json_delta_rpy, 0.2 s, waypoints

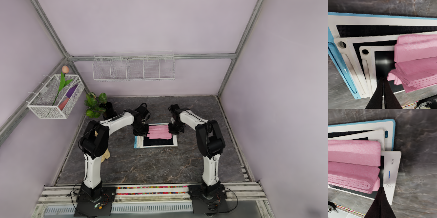R 346 -134 41, -1 22 -98, 4 -97 -22, 0. L 346 62 31, -1 -21 -98, 3 -98 21, 0. Camera -112 -61 874, 64 -1 -77, -2 -100 0

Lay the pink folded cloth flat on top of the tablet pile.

{"right": {"position": {"x": -1.5, "y": 4.0, "z": -10.4}, "rotation": {"roll": -1.5, "pitch": 0.6, "yaw": -0.9}}, "left": {"position": {"x": 4.5, "y": -7.1, "z": -2.2}, "rotation": {"roll": 1.0, "pitch": -0.6, "yaw": 0.0}}}
